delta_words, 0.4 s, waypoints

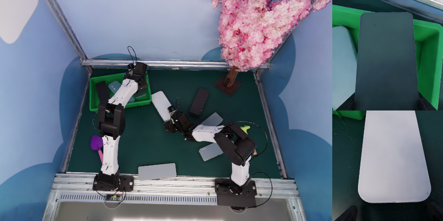R 37 967 439, -35 71 62, 87 0 49, 92. L -182 892 645, -23 82 52, 92 0 40, 68. Camera 989, 0 89 46, 100 0 0

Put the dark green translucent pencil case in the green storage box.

R left 9 down 2 away 19 tipaway 0 L down 31 away 1 tipaway 0 close 41
